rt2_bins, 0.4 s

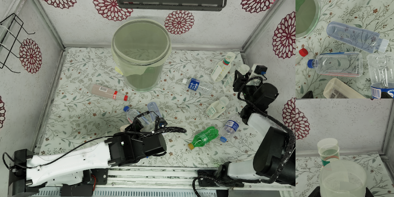R 444 -407 196, 99 2 -15, 1 -100 -7, 44. L 165 42 177, 60 -18 -78, -67 -64 -37, 75. Camera -25 38 860, 44 -1 -90, 1 -100 2

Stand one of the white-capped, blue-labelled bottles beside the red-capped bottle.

0 120 113 95 125 121 122 191 104 124 104 112 135 138 51
